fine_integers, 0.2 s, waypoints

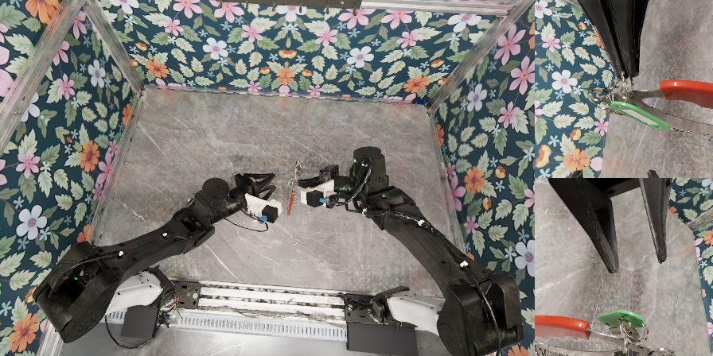R 295 -63 196, 22 87 -45, 76 14 63, 1. L 292 26 194, 59 -77 -24, -49 -10 -86, 35. Camera -2 16 884, 41 2 -91, 7 -100 0
29482,-6252,19620,-12114,-21437,-14645,103,29152,2583,19386,-12773,20229,-18556,3547

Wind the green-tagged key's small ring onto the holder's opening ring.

29477,-6254,19605,-12119,-21435,-14636,0,28699,1688,18735,-13485,22479,-20280,3628
